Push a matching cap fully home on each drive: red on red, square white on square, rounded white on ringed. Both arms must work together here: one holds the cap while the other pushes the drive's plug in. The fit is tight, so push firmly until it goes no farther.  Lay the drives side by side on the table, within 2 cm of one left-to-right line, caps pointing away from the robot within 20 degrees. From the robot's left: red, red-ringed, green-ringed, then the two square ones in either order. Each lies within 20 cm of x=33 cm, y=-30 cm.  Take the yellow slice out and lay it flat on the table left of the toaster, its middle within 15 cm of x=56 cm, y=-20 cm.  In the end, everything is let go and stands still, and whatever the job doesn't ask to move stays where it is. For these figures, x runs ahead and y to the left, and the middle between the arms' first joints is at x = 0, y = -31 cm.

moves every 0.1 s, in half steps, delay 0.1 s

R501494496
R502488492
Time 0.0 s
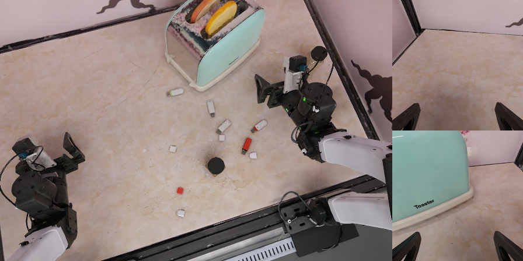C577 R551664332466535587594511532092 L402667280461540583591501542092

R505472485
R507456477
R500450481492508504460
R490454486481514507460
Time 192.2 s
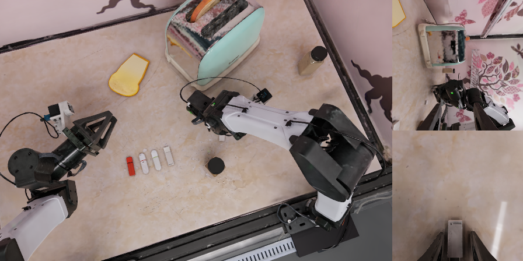C577 R537686304548581534559499419035 L451646294570506571511401498039

R476422518516494522500 L586558560522516597500
R470388522520490531500 L584566552520524603500
R475396519505466523507 L583576535518534604500
R485420514487444508507 L583584524513542605500
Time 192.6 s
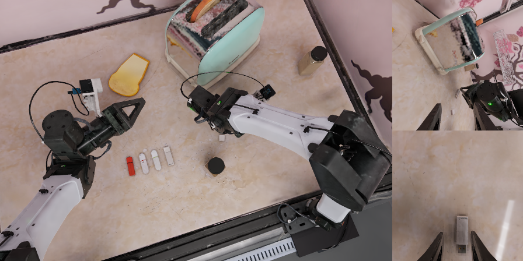C577 R535677306540582540561509421036 L467650304570527566551416481039

R492464506466420489500 L579590508511550604500
R491494501454404479500 L574586498510558602500
R489504496449392476500 L561572488507558590500
R484506497448384478500 L546560479505556577500
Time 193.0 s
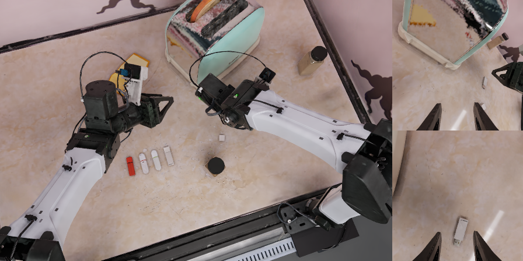C577 R536672308533586539583493445041 L482659309565554553575449458039

R482506498449380482500 L527548473500544559500
R479506500452378487500 L515538473499534544500
R477506501455378490500 L505528478497522529500
R474504502458376493500 L503516484497512516500
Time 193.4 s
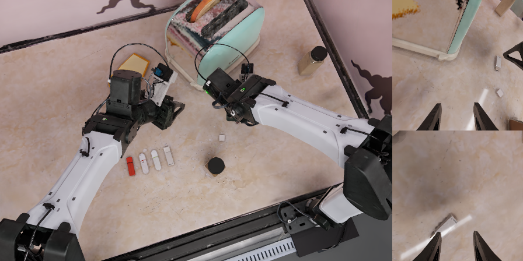C577 R538675307529591530595470500041 L487665307559569542576472441039

R472502504463378499500 L503508490497508510500
R469502505466380502500 L506502495498506506500
R469500505469384505500 L507500498499504504500
R467496506472386508500 L507498498
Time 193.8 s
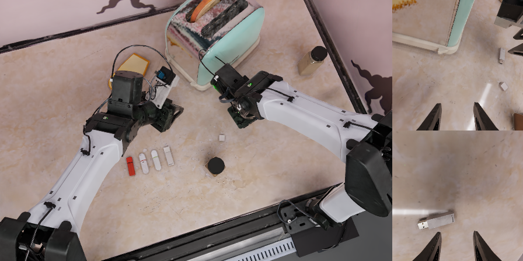C577 R539678306522595521577470556041 L486666306557572540575475439039

R467496506476390509500 L507498498
R467496506477392512500 L505500497
R467496506481396513500
R465496506483398515500
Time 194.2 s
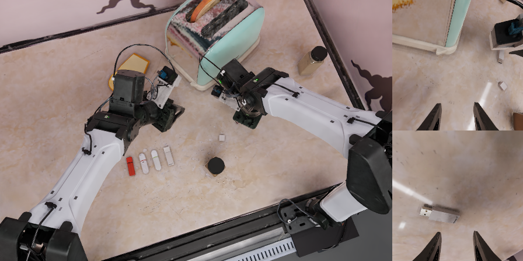C577 R540679306516598514539480590041 L487666305556573539575475438039

R465496504484400516500
R465494506486402519500
R467494504488404519500
R467494504490406520500
